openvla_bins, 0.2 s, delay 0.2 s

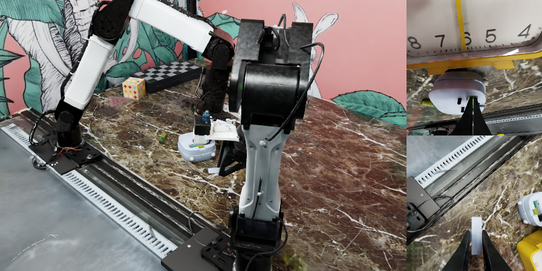R 44 70 841, -51 72 48, -8 -59 80, 19. L 8 9 1011, -14 88 45, 38 47 -80, 2. Camera 579, 0 -86 -51

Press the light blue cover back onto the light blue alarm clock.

128 128 128 128 128 128 47 125 122 132 114 104 120 46
